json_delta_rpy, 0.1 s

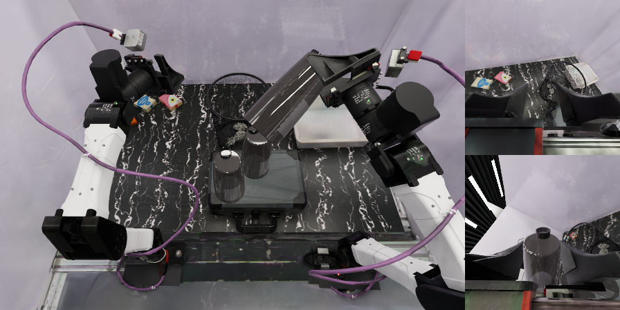R 307 -125 493, 89 41 18, 33 -34 -88, 76. L 414 234 370, 90 -40 -20, -34 -90 28, 66. Camera -124 31 855, 50 3 -86, 3 -100 -2

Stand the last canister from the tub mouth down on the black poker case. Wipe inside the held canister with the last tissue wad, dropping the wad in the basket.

{"right": {"position": {"x": -8.9, "y": 0.0, "z": -0.4}, "rotation": {"roll": -1.2, "pitch": -1.0, "yaw": 0.4}, "grip": 0.38}, "left": {"position": {"x": -0.6, "y": -0.1, "z": 1.8}, "rotation": {"roll": 0.2, "pitch": -0.6, "yaw": 0.0}}}
